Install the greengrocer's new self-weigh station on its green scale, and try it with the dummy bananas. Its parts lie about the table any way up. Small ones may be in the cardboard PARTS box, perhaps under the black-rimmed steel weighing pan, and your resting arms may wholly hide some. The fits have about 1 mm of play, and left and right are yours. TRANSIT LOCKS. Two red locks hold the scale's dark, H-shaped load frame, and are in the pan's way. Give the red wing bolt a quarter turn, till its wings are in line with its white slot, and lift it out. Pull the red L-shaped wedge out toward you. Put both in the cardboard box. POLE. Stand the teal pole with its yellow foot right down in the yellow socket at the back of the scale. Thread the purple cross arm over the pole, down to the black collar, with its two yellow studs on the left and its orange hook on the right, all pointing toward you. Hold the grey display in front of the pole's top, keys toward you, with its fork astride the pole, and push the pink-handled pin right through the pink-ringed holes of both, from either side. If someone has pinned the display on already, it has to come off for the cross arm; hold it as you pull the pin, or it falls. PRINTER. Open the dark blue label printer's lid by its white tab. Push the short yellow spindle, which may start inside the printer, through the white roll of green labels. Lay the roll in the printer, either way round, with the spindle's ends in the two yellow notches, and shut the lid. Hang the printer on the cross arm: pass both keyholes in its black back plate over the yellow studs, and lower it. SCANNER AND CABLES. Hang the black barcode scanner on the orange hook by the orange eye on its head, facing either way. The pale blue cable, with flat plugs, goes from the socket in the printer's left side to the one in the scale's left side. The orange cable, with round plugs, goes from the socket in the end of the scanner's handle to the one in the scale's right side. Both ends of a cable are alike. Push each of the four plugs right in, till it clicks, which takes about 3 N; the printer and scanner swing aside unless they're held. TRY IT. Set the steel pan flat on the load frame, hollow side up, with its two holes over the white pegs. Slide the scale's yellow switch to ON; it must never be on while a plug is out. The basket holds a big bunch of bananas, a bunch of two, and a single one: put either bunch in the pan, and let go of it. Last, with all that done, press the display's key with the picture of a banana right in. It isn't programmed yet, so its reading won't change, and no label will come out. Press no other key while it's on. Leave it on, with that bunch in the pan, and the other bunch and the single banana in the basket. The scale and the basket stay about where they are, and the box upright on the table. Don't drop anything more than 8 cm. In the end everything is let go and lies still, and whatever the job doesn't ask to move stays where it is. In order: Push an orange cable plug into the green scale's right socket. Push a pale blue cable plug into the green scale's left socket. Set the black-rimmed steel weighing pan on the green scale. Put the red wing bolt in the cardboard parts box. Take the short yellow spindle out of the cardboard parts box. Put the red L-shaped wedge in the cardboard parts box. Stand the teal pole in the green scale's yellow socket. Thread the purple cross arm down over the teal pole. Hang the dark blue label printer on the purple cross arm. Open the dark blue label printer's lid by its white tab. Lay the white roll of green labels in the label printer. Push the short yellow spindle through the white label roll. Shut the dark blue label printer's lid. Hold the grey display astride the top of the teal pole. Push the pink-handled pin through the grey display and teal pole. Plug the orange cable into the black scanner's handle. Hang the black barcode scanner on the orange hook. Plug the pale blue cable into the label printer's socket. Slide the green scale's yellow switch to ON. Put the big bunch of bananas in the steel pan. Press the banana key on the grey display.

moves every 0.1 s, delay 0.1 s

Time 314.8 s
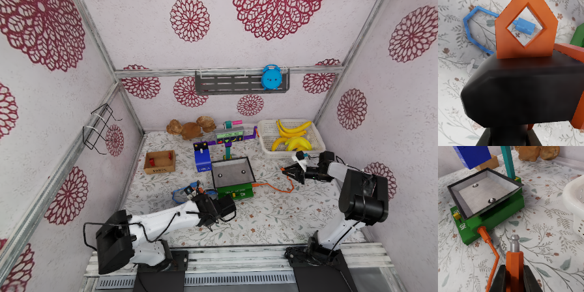C549 R578684372415537537546518587016 L484687331479581554581483557028

R499486501505500504490 L550461546533504514490
R500489500504500503490 L549465552532505515490
R500491500504500502490 L549468556531507515490
R500492499503500501490 L551470558530508515490
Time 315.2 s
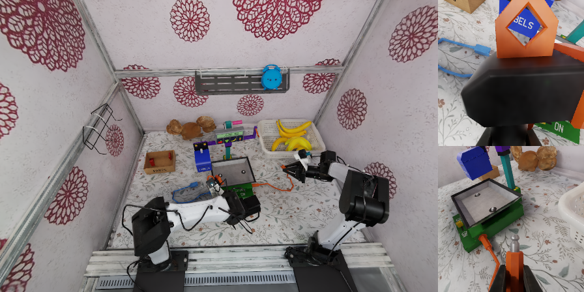C549 R578682372414533538545518587016 L500681343473562573586482547028

R499494499 L553470558530509514490
R500497499 L550470556529508513490
L546470554528507513490
L541470548525505511490
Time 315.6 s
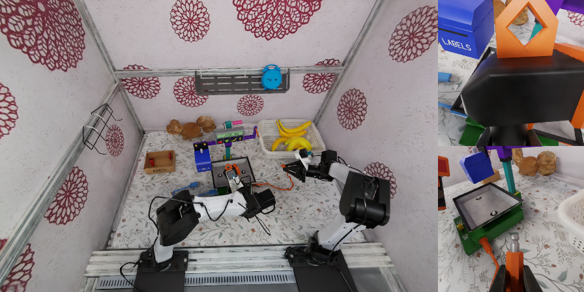C549 R577680372413532538545516588016 L516678358476543587593486533028

R500502499 L538470543524504509490
L534471538522502507490
L530472534520501506490
L526475531518500505490
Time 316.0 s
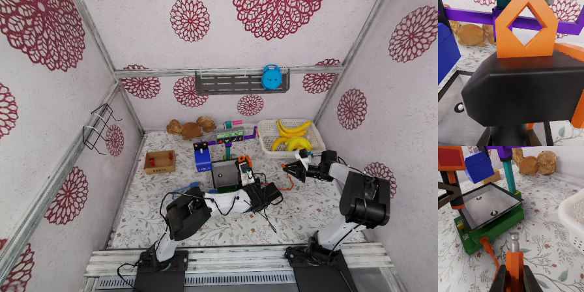C549 R577680372413532538545516588015 L527675368480527594597492523028

L524476529517499504490
L522477528516499503490
L521478528516499502490
L522478529516499502490
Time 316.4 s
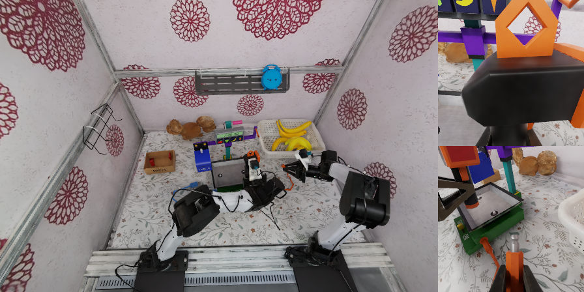C549 R577680372413532538545516588015 L534674374483517597598497518028

L522477529516499501490
L521474532515499500490
L519471534515500498490
L513471537512500496490
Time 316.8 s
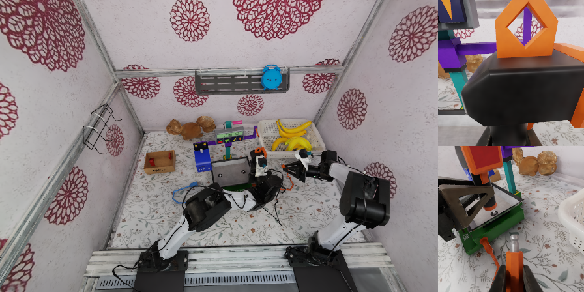C549 R577680372413532538545516588015 L541674382484506599599504515028

L509475539510500495490
L505480528507500495490
L504484517506501495490
L504489507505501495490
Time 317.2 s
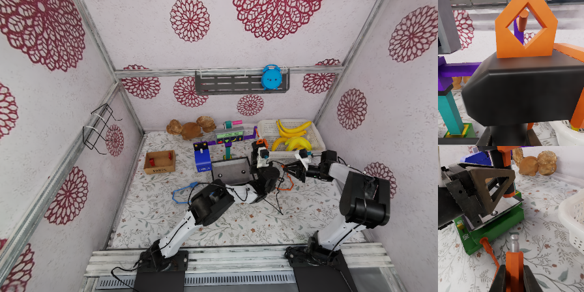C549 R577680372413532538545516588016 L542670392483500598598504517028

L506490504505502494490
L505491504504501494490
L505491504504501494490
L504492503504501495490
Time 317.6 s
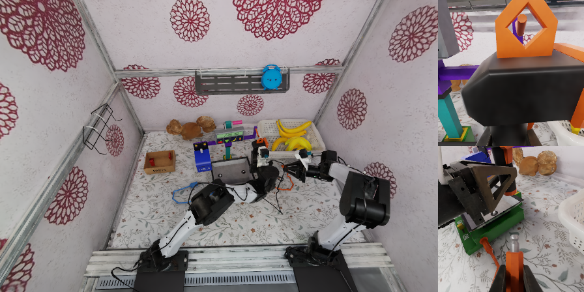C549 R577680372413532538545516588016 L543669392483499599599503517028

L502493502503501496490
L500495502502500497490
L500497502
L499499501
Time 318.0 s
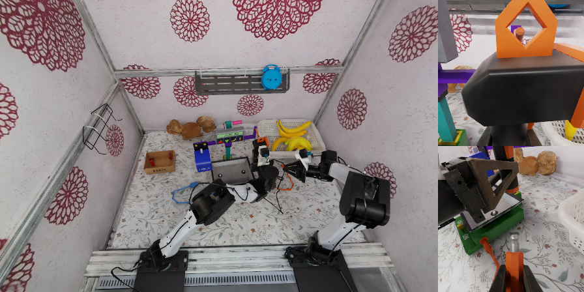C549 R577680372413532538545516588016 L544667392484497599599498516028

L499501501
L499503501
L498503501
L499503501
L499502500
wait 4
L499502502500504502490
L497503505500507503490
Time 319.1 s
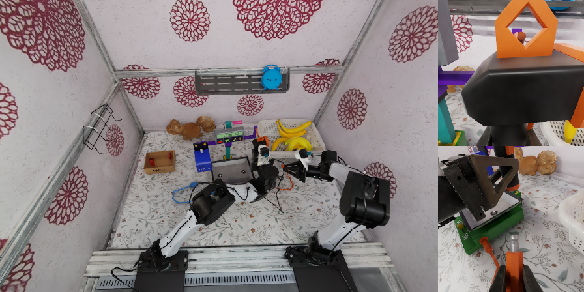C549 R577680372413532538545516588016 L544667393484497599599498516028

L497503505500507503490
L497496504501505501490
L500487501502503498490
L502485497502503497490
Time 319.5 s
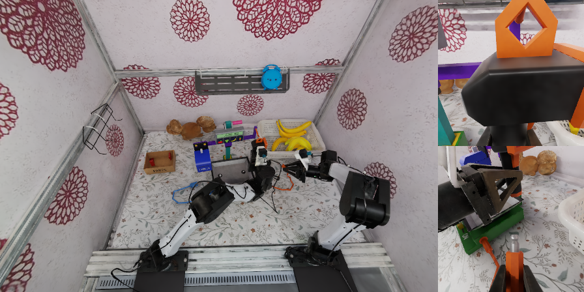C549 R577680372413532538545516588016 L543672395489498599599503511028

L501485497502502497490
L500485497502502497490
L500486497502501497490
L499485497502501497490
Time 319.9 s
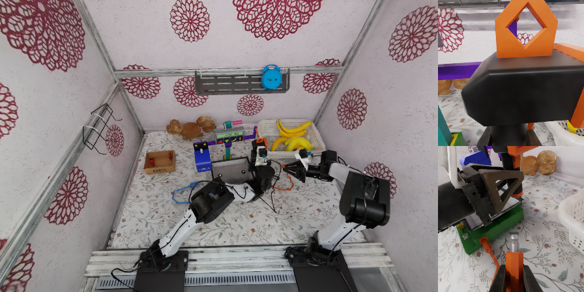C549 R577680372413532538545516588016 L543672395490498600599504510028

L499484497502500497490
L499487498502500497490
L500493498
hold
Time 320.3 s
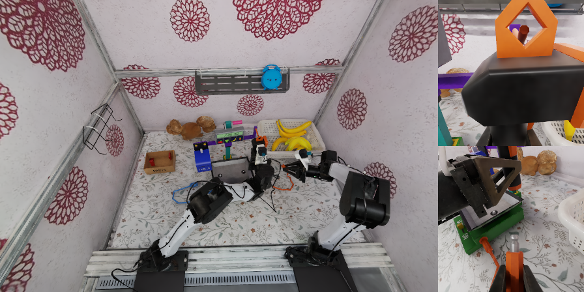C549 R577680372413532538545516588016 L543667394490496599600499510028

L501505499
L501506500
L500506500
L500505501
L500505500
L500505500
L500505500
L500505501
L500505501
L500505502
L501504503
L501504503
L502504503
L502504503
L502504502
L502504502
L502504502
L502504502
L501503502
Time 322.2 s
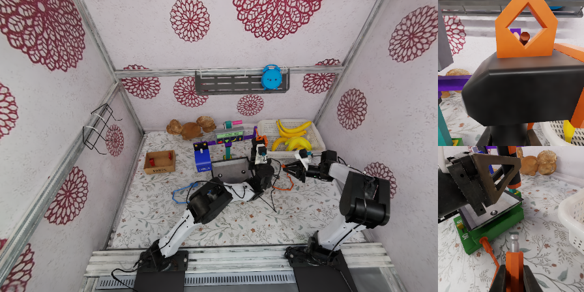C549 R577680372413532538545516588015 L543667394490496599600500510028

L501503502
L500501501
hold
hold
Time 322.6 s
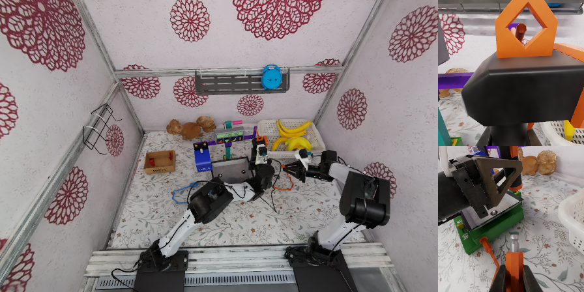C549 R577680372413532538545516588015 L543668395490497599600500510028

hold
L499499502
L499499503
L499499504
L498500505
L498501507
L498503508
L498503508
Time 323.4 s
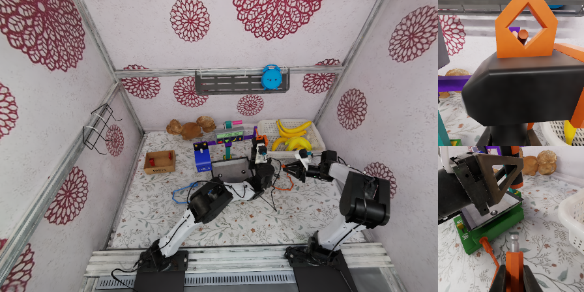C549 R577680372413532538545516588015 L543667396490496599599500510028

L499503508
L499501506
L500501504
L501501502
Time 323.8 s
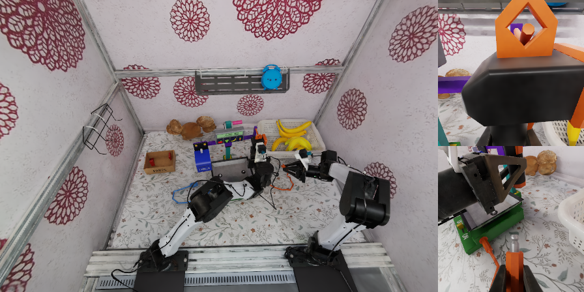C549 R577680372413532538545516588015 L542668397489497599599500511028

L501501502
L501501502
L501501502
hold
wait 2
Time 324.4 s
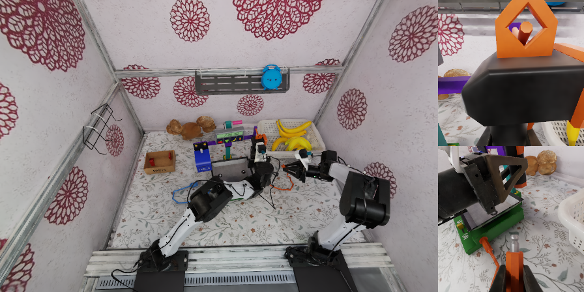C549 R577680372413532538545516588015 L543668398490497599600501510028

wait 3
L500501502
L499503504
L499504506
L498506507
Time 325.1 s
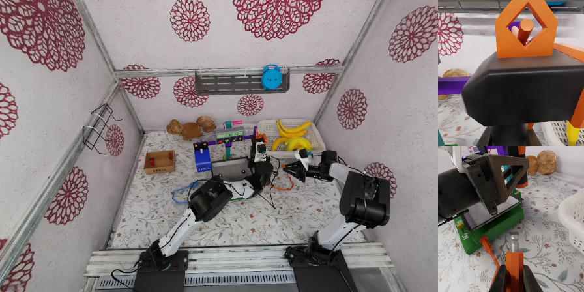C549 R577680372413532538545516588015 L543669399491497599600500510028

L498505507
L499504506500500501490
L500502503
hold
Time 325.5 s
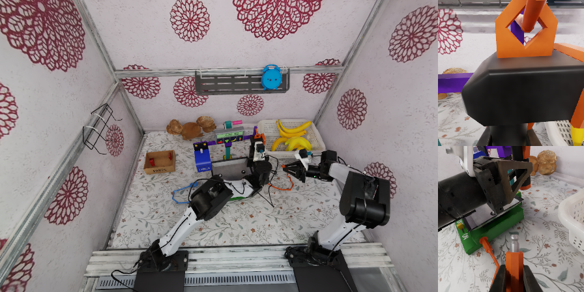C549 R577680372413532538545516588015 L542670401490497599600501510028

hold
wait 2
L503499498498500497490
L506499496496501494490
L508499494494501492490
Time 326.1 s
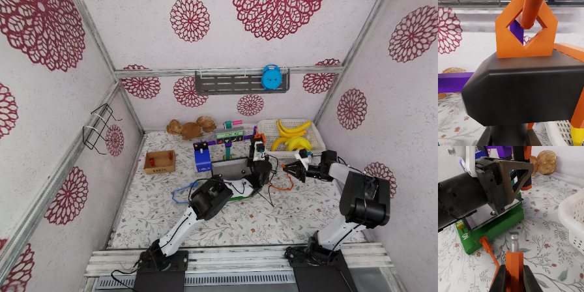C549 R577680372413532538545516588015 L542671401490498600600500510028

L509498491493502491490
L508497489492501491490
L506497489491501492490
L505496489491501492490
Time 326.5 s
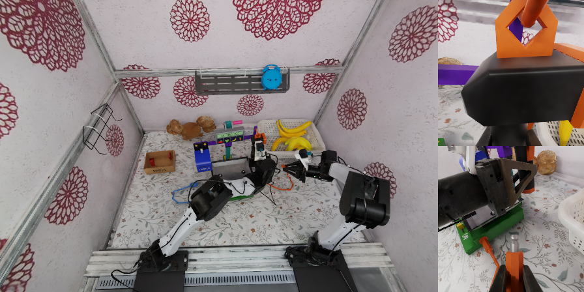C549 R577680372413532538545516588015 L545671401492503600599490509028

L504496489491501492490
L504496488491501492490
L505496488491501492490
L505495488490501492490
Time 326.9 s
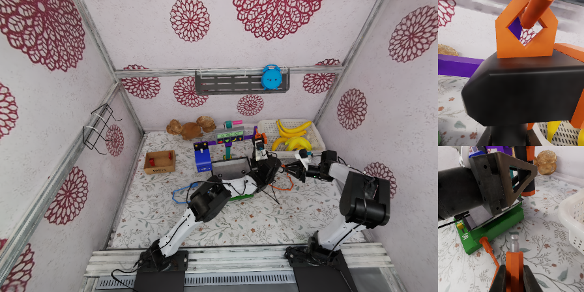C549 R577680372413532538545516588015 L547671399493512599598480509028

L505495488490501492490
R496497502 L505495487490501492490
R492494505 L504494486490501491490
R490491507 L504493486489501490490
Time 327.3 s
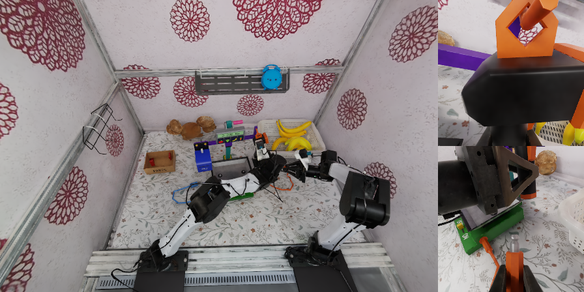C549 R577680372413532538545517588015 L550671398495519598595471510028

R488489508500499499490 L504493486489502490490
R488487508 L504492485489502489490
R489484509 L504492484488502489490
R493484509502501498490 L505491483487502488490
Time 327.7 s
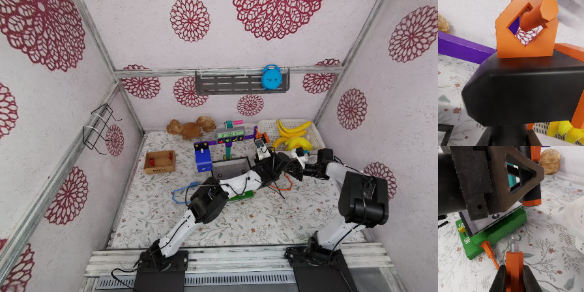C549 R573680373413533536543520588015 L553670396500528596591460512028

R497485508503501498490 L505490483486502487490
R500486507504501498490 L505489483486502486490
R500488506504501498490 L504489484487502487490
R500488506504501498490 L503490485489501489490
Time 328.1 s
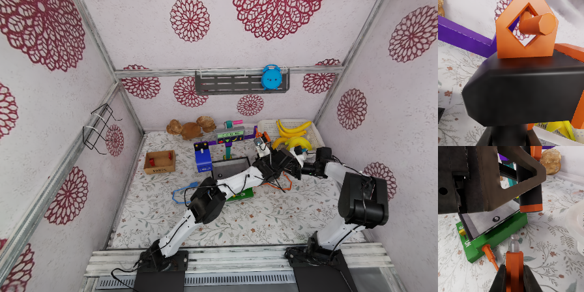C549 R572679374413533536544520588015 L555668394507539592584449516028

R500488506504501498490 L502490486490501490490
R500490505504500498490 L501490487490501491490
R500493503 L500490488491501491490
R500498501 L500489490491501491490
